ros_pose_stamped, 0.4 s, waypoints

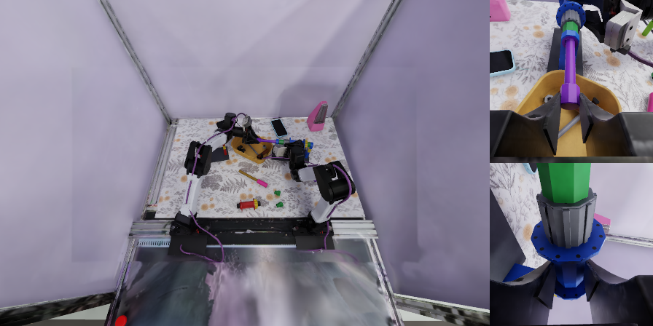R 443 -273 125, 96 -8 -26, 25 -3 97, 34. L 469 -45 127, -13 -98 -12, -99 11 13, 25. Camera -174 11 958, 51 2 -86, 1 -100 -2
right_pose: {position: {x: 0.4429, y: -0.2728, z: 0.1250}, orientation: {x: 0.586, y: 0.534, z: 0.413, w: 0.449}}
right_gripper: {position: 0.0337}
left_pose: {position: {x: 0.4691, y: -0.0446, z: 0.1272}, orientation: {x: 0.529, y: -0.531, z: 0.404, w: 0.524}}
left_gripper: {position: 0.0246}

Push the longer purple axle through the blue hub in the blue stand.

right_pose: {position: {x: 0.4428, y: -0.2729, z: 0.1245}, orientation: {x: 0.586, y: 0.534, z: 0.412, w: 0.448}}
right_gripper: {position: 0.0000}
left_pose: {position: {x: 0.4698, y: -0.0667, z: 0.1278}, orientation: {x: 0.523, y: -0.533, z: 0.407, w: 0.527}}
left_gripper: {position: 0.0000}
